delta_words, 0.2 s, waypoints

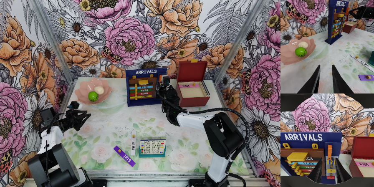R 135 645 631, -13 1 99, 99 -2 13, 32. L -274 710 455, 62 35 71, 75 0 -66, 26. Camera 887, 1 76 65, 100 -2 0

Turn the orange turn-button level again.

R right 1 up 6 away 1 tipaway 1 close 1 L right 0 tipaway 0 open 1
